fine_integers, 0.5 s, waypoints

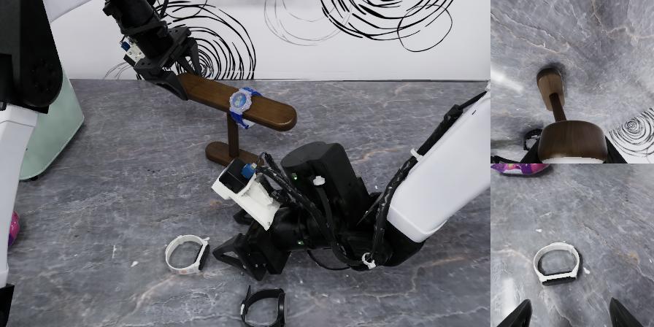R 199 27 61, 30 79 -53, 93 -36 -1, 70. L 477 122 150, 11 -46 -88, 81 -47 35, 46. Camera -198 -20 541, 76 5 -65, 5 -100 -2
19886,2698,6130,-19430,-13210,-10668,6951,47695,12161,14974,23481,12525,-1651,4627

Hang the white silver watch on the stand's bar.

18693,2313,4998,-19285,-13825,-10298,7008,47695,12161,14974,23497,12507,-1661,4064
